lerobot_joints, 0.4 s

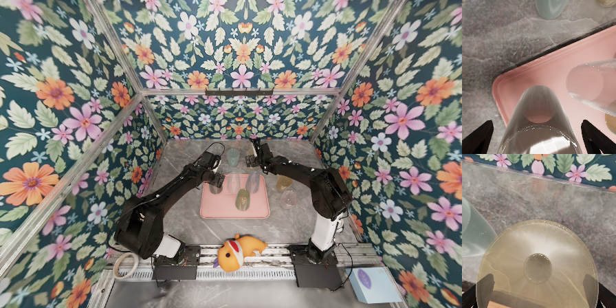R joints 29 113 78 -10 11 10, 480 -82 114, 70 17 -70, 24 -97 1, 92. L joints -23 89 62 -36 1 0, 341 155 118, 41 -18 -90, -41 -91 0, 92. Camera -46 64 803, 63 0 -78, -1 -100 0
{"right_j1.pos": 28.8, "right_j2.pos": 112.6, "right_j3.pos": 78.0, "right_j4.pos": -9.6, "right_j5.pos": 10.8, "right_j6.pos": 9.9, "right_grip.pos": 99, "left_j1.pos": -23.3, "left_j2.pos": 89.0, "left_j3.pos": 62.0, "left_j4.pos": -35.5, "left_j5.pos": 0.6, "left_j6.pos": -0.2, "left_grip.pos": 99}

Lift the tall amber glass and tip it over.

{"right_j1.pos": 28.2, "right_j2.pos": 117.2, "right_j3.pos": 82.2, "right_j4.pos": -8.0, "right_j5.pos": 9.7, "right_j6.pos": 8.7, "right_grip.pos": 97, "left_j1.pos": -23.1, "left_j2.pos": 87.8, "left_j3.pos": 67.7, "left_j4.pos": -45.6, "left_j5.pos": 3.5, "left_j6.pos": -1.4, "left_grip.pos": 100}
